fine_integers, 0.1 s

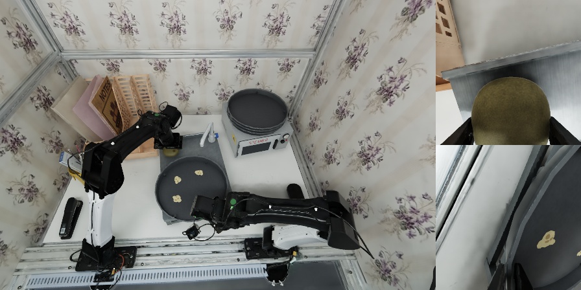R 106 -83 112, 36 21 -91, 76 50 41, 9. L 430 92 105, 27 -1 -96, -5 -100 0, 69. Camera -151 -71 844, 62 -6 -78, -7 -100 2
10601,-8340,11182,13784,25211,5290,851,42982,9175,10539,31091,-715,4234,6949

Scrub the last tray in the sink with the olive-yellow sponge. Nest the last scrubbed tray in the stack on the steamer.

10601,-8340,11183,13815,25226,5292,0,42917,9102,10638,31080,-829,4234,2916
